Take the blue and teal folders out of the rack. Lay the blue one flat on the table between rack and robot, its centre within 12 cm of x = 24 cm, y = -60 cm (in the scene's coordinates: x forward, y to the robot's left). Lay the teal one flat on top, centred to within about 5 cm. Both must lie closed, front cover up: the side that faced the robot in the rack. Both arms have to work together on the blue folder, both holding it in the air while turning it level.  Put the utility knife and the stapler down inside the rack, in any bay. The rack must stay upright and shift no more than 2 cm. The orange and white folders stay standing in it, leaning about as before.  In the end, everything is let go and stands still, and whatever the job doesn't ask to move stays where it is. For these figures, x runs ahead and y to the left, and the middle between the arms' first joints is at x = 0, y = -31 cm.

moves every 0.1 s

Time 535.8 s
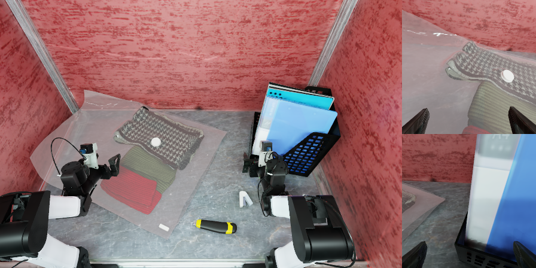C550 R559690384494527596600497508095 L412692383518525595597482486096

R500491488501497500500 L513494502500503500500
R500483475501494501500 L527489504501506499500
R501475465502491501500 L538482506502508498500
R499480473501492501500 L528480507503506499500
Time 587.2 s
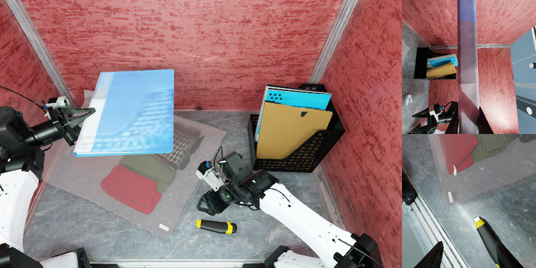C550 R505684328442581510561535571057 L429617368581499558499400500020

R499521496508481481500
R500521496508481481500
R500520496507480481500
R500520496507480482500
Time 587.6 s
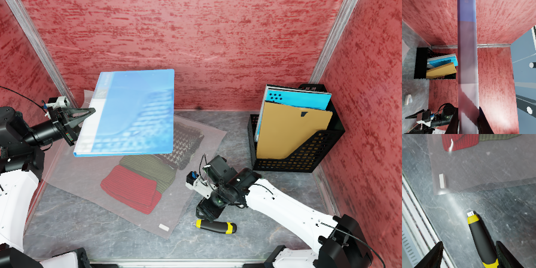C550 R504691326456590504550520584057 L430617368581499558499400500020

R500520496507480482500
R502513498505486487500
R501510498504487488500
R501509499504488489500
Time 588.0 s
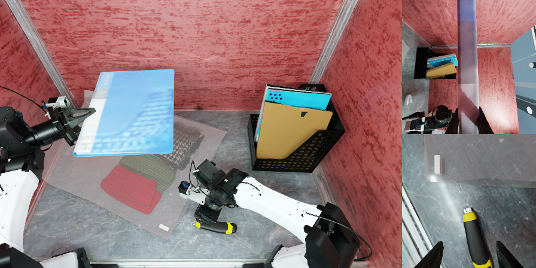C550 R504697325467594502537511592057 L430617368581499558499400500020

R500510498503487489500
R502508497502491491500
R502506498502492492500
R501504498502492492500
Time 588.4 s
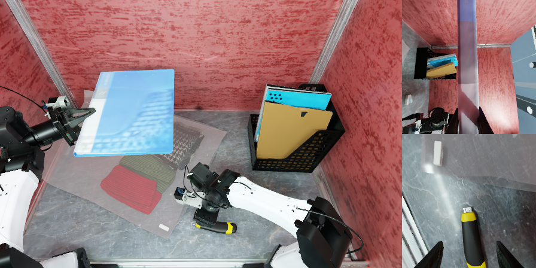C550 R503700324474597501527506596057 L430617368581499558499400499020

R500506498501491492500
R501507497501491491500
R502507497501492491500
R502504497500494493500
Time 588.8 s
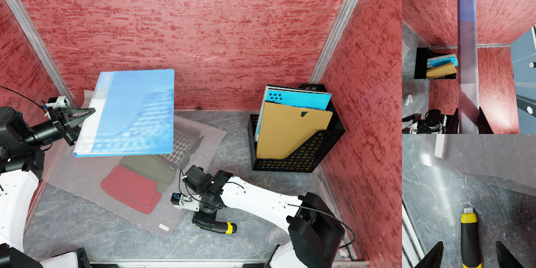C550 R503702324479598501519504598057 L430617368581499558499400499020

R502501498500497495500
R502499499500499497500
R502499499500500497500
R502499499
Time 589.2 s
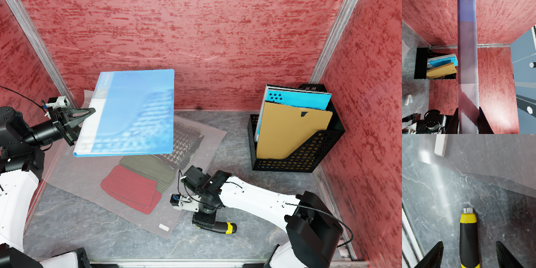C550 R503703324481598501517503599057 L430617368581499558499400499020

R502499498499500497500
R501499498
R501500498
R502501499
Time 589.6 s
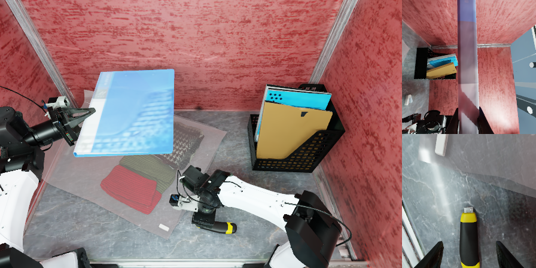C550 R503702324483598500516502599057 L430617368581499558499400499020

hold
hold
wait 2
R499512500
R499523500
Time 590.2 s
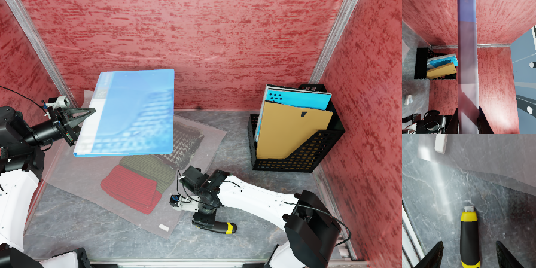C550 R503702324483599500516503599057 L430617368581499558499400499020

R500524499
R501527499
R498523501
R498523500
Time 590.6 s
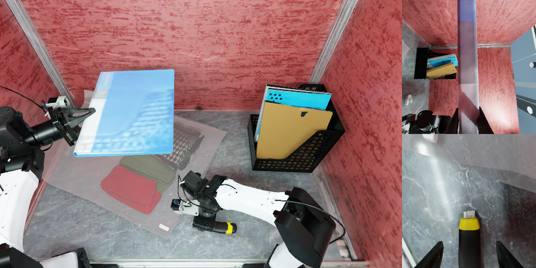C550 R504710323485599499516504599057 L430617368581499558499400499020

R498520500
R498517500
R498515500
R499514500
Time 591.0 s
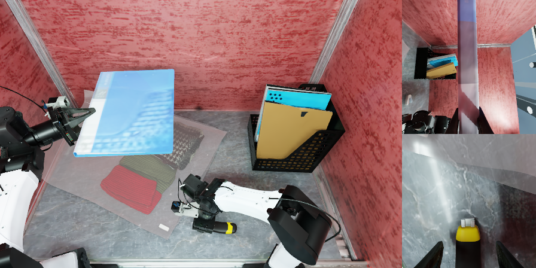C550 R504715323484599499516503599057 L430617368581499558499400499020

R500514499
R500513499
R500513498
R501510498
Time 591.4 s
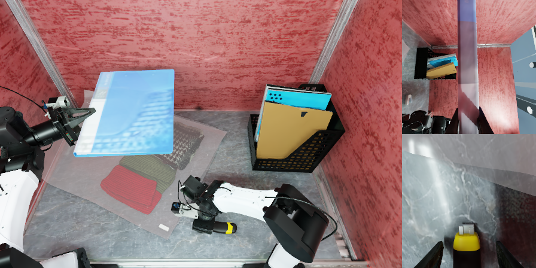C550 R503717324484599500516503599057 L430617368581499558499400500020

R501507498
R501505497
R502504497
R502504497500501500460
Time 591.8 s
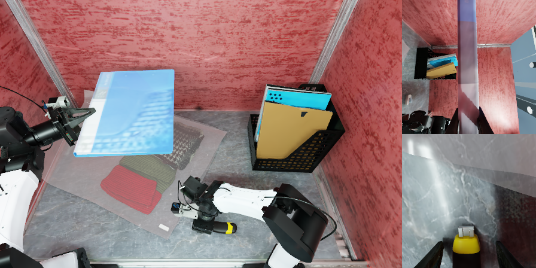C550 R503718324484599500516503599047 L430617368581499558499400500020

R502504497500501500460
R502503498500501500462
R501502498500501500470
R501502498499501500470
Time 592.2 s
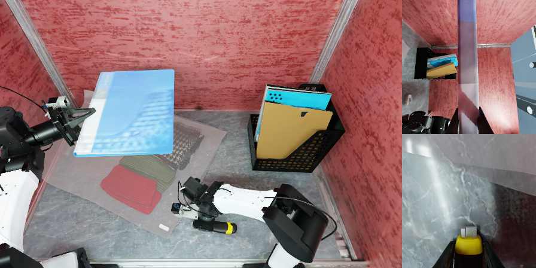C550 R503718324484599501516502599030 L430617368581499558499400500020

R501502498499501500470
R501502498
R501502498
R501502498
R501502498
R501502498
R501502498
R501502498
R501502498
R501502498
R501502498
R501502498
R501502498
R501502498
R501502498
R501502498
R501502498
R501502498
R501502498
R509491506502507503490
R517479513506513506490
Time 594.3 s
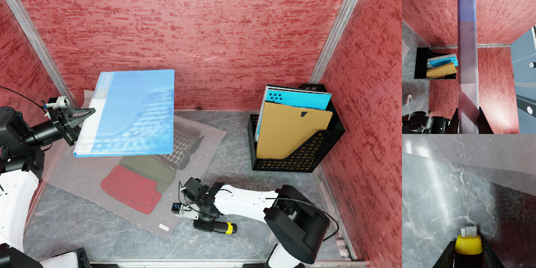C550 R504717324482598503519501598030 L430617368581499558499400500020

R524470519509518508490
R524463527511521509490
R522461530513522509490
R524463530513522508490
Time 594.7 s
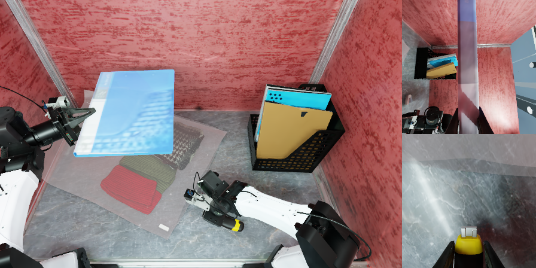C550 R510709329475596515536495593030 L430617368581499558499400500020

R527465528512522507490
R528465529513522508490
R528465529513522508490
R528465529513522508490
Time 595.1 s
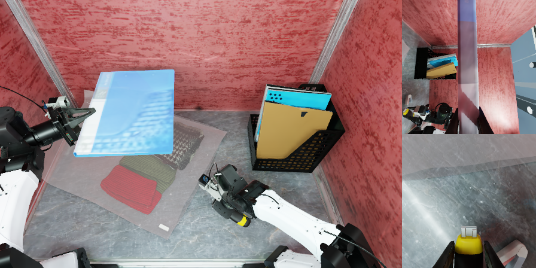C550 R520699338472590534559489580030 L430617368581499558499400500020

R527464531514521508490
R527464532515522508490
R527463533516522508490
R526462534516522509490
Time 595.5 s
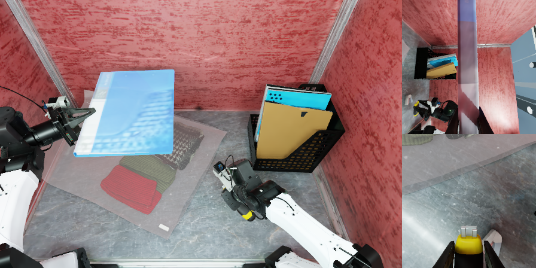C550 R528692345475584549576486563030 L430617368581499558499400500020

R527461535517522509490
R527460536518522509490
R527458537520522509490
R528457537520523509490
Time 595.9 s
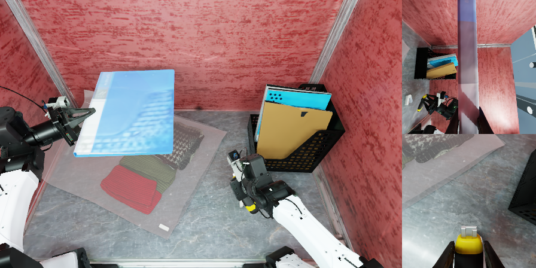C550 R536686353481576562589486544030 L430617368581499558499400500020

R529456538521523510490
R530456538521523510490
R531455538522523510490
R531454538522523509490
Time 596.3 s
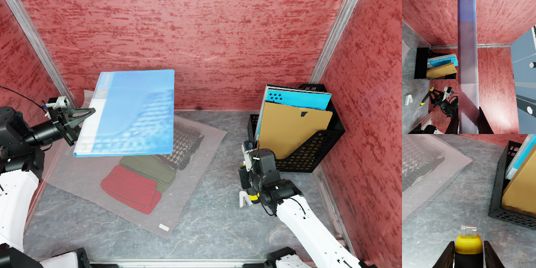C550 R545680361491566574597490522030 L430617368581499558499400500020

R531455538523523509490
R532455539523524509490
R533454540523524509490
R534453540524524509490
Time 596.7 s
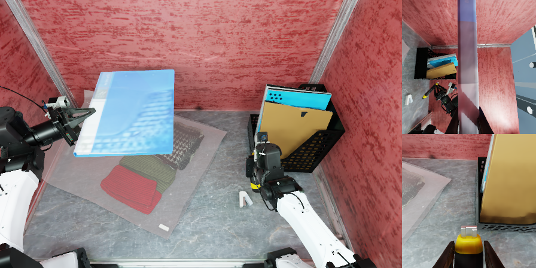C550 R552676369502558581600495502030 L430617368581499558499400500020

R535451540525525509490
R535446540526525509490
R535443541527525509490
R536441541528525508490
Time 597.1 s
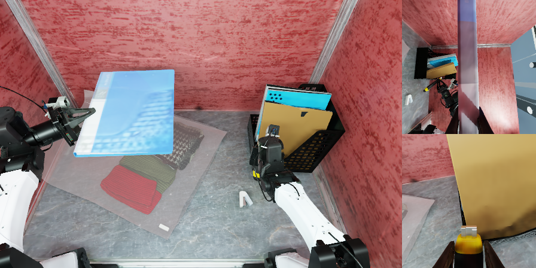C550 R562673379518548586597503477030 L430617368581499558499400500020

R528446531525519506490
R527449528524518505490
R526450526523517505490
R527451527522517505490
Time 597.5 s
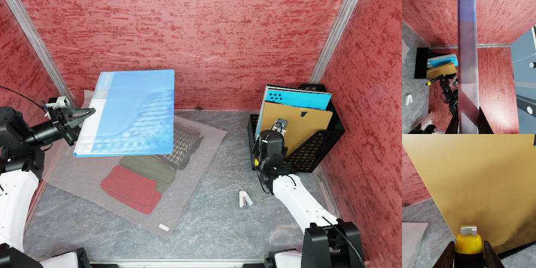C550 R567670385528541587593510465030 L430617368581499558499400500020

R522454521519514504490
R519455518519512503490
R518457516518511503490
R519459516517511503490
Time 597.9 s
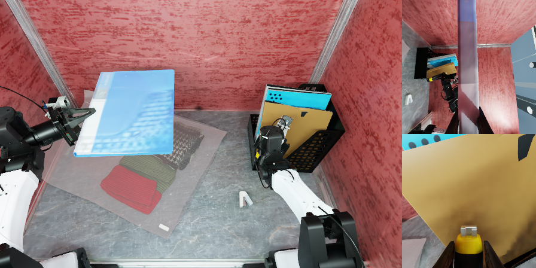C550 R570667389535535587589516458030 L430617368581499558499400500020

R518460515516511502490
R517459515516510502490
R516460514515509502490
R516460514515509502490
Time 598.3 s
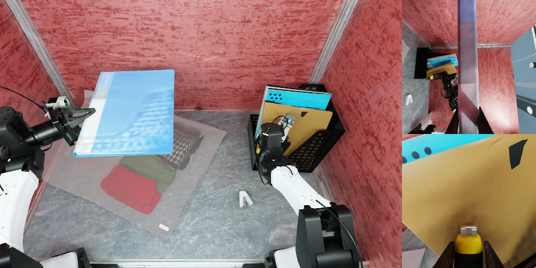C550 R573666392540533586586520452030 L430617368581499558499400500020

R515461512515509501490
R513463510514507500490
R512464508513506500490
R511465507512505500490
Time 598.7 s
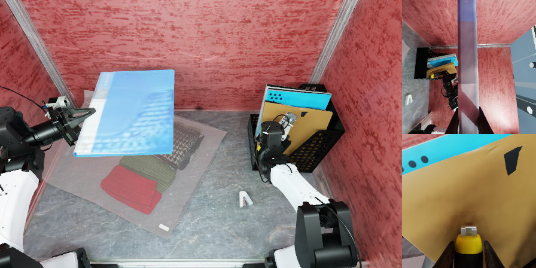C550 R574665393542531585584522451030 L430617368581499558499400500020

R510466507511505500490
R510466507511505499490
R509466507511505499490
R508470505509504499490
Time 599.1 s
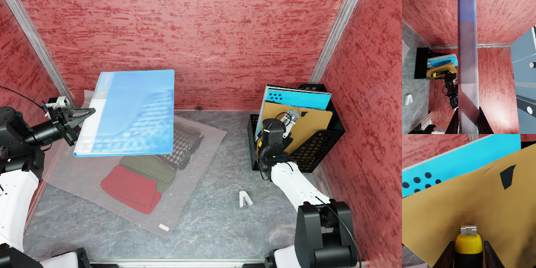C550 R576660395545526586583525450030 L430617368581499558499400500020

R505481503506502499490
R503492501
hold
hold
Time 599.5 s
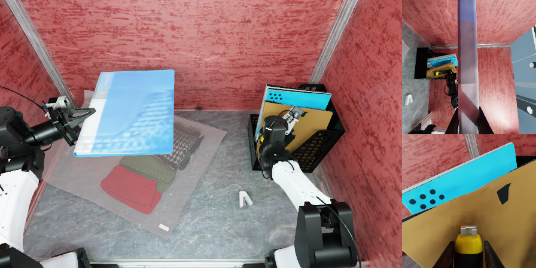C550 R577656396546522586582528449030 L430617368581499558499400500020

hold
hold
hold
hold
hold
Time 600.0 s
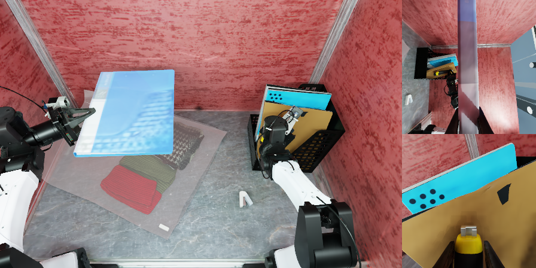C550 R577656396546522586582527449030 L430617368581499558499400500020

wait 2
R498514496503501500490
R498527492506502500490
R498541490505502499490
R498545492504502500490
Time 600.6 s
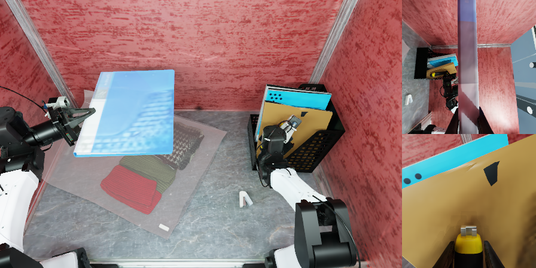C550 R578663393548520586581527448030 L430617368581499558499400500020

R496528498504501500490
R495525499505501500490
R496527498505500500490
R496534496504500500490
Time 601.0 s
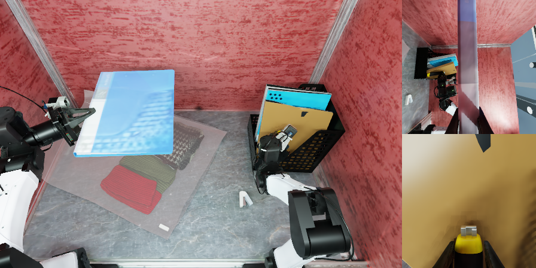C550 R578675392549518585581528448030 L430617368581499558499400500020

R496538495
R496528496
R496521497504500501490
R496512497503500501490
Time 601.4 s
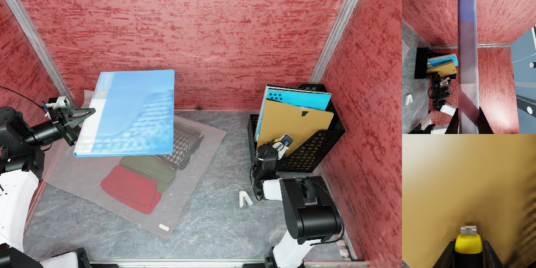C550 R578685391549518585581528448030 L430617368581499558499400500020

R496507497
R496504497501500501514
R496505497501500500512
R496507497500500500511
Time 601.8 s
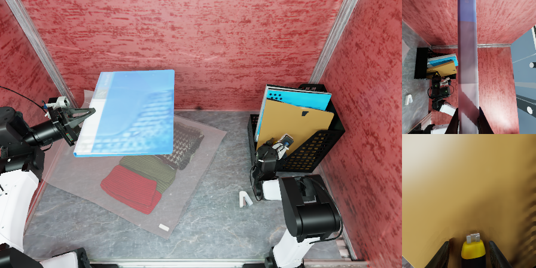C550 R578683392549515586581530449041 L430617368581499558499400500020

R495510496
R496513496496500500500
R499512497496500500500
R494500488
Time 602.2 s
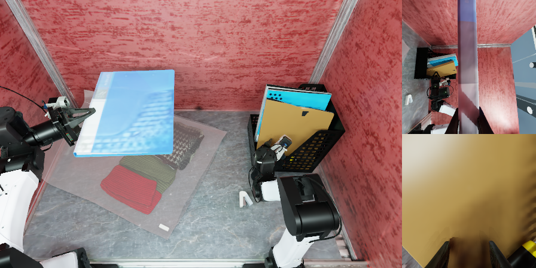C550 R577684391549515586581530449041 L430617368581499558499400500020

R488490478
R484483471496499501500
R484477471496499501500
R488492475488496501500
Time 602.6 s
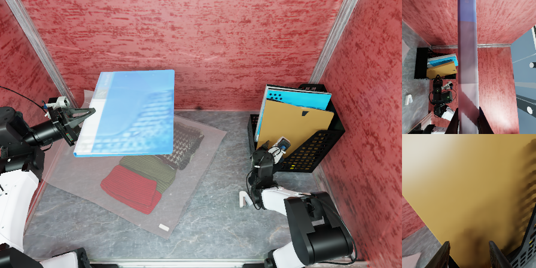C550 R571677384546515587582531452041 L430617368581499558499400500020

R489512477479494500500
R489524480473491500500
R485526482471488501500
R483521484471486502500
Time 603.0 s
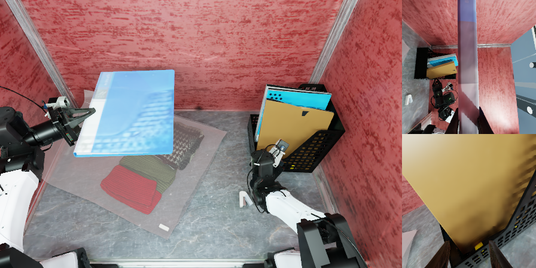C550 R569682378541534585585520451041 L430617368581499558499400500020

R482517484472486503500
R482517483471486503500
R483518482471486503500
R484517480471486503507
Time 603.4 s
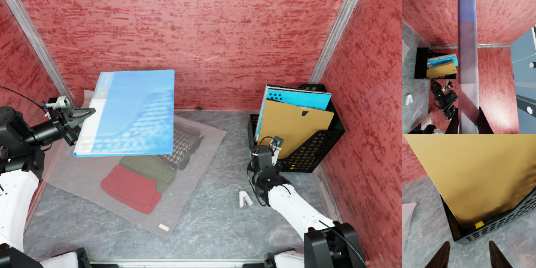C550 R563686374530555578590511458043 L430617368581499558499400500020

R485516479471485503507
R485516478471485502507
R486516478471485502500
R487517477471485502505
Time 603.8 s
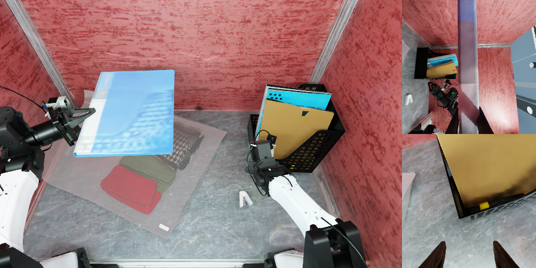C550 R559689370519573565595503468051 L430617368581499558499400500020

R488516476471486502500
R488514476471486503505
R487513476471486503500
R488511475471486503500
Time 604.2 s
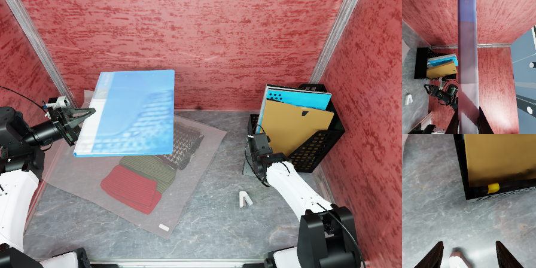C550 R555694366511588546598498480056 L430617368581499558499400500020

R488511473471486503500
R488510472471486503500
R488510471471486503500
R488509470471487504500
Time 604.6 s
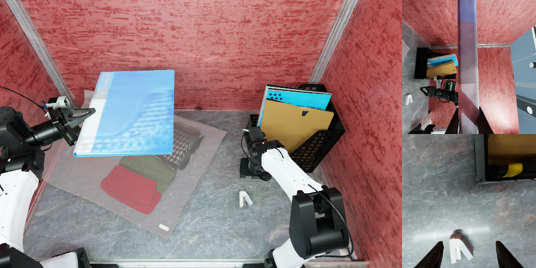C550 R552698362506597524600495493056 L430617368581499558499400500020

R487508469471487504500
R487506469472487504500
R488505471475488504500
R489502473478490504500
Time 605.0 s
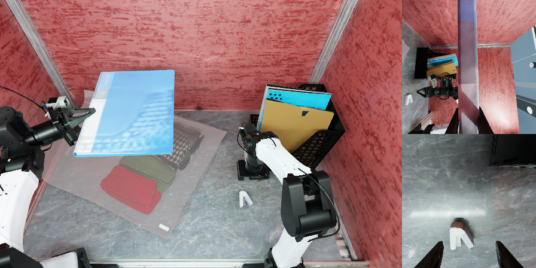C550 R549701358504600503600496504056 L430617368581499558499400500020

R489500474480491503500
R490498477482492503500
R490498478484493503500
R491498478484494503500
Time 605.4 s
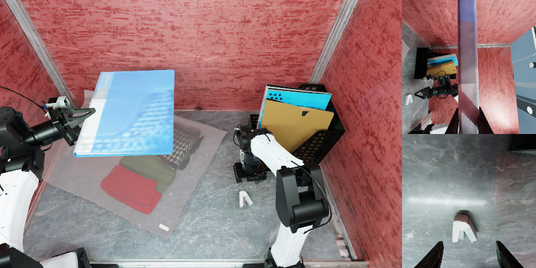C550 R547703355504600491599497511056 L430617368581499558499400500020

R492498478484494503500
R493496481487495503500
R495494483490497503500
R496492485492498503500
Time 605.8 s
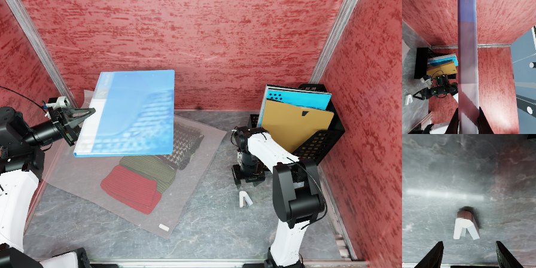C550 R546704354504599485599499514056 L430617368581499558499400500020

R497492487493498503500
R497492488493498503500
R497492488493499502500
R498494488494499502500
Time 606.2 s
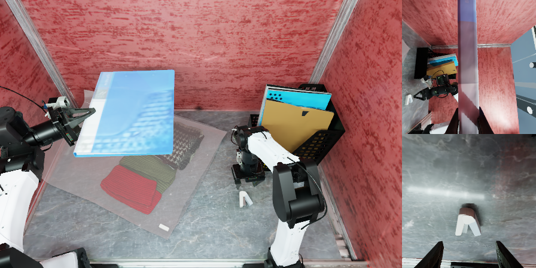C550 R545703353502598483599501515056 L430617368581499558499400500020

R499497489495500501500
R500498492496500500500
R500499495
hold
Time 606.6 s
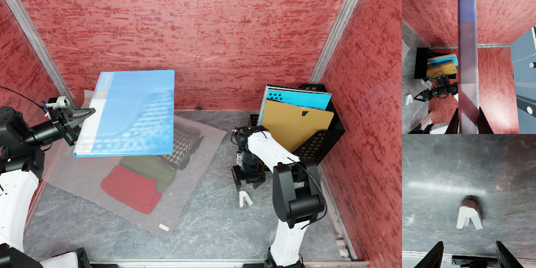C550 R545702350502598479599502515056 L430617368581499558499400500020

hold
hold
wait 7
R500513502
R500525502501502500500
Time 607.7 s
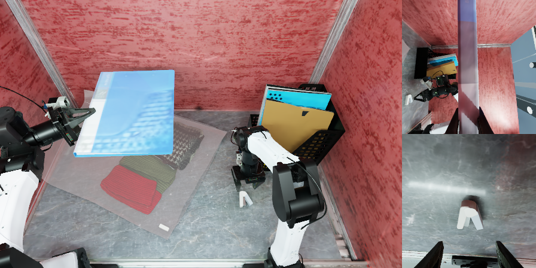C550 R545703350502598479599502516056 L430617368581499558499400500020

R501536501
R501541500500503500500
R500533503501503500500
R499525504502503501500
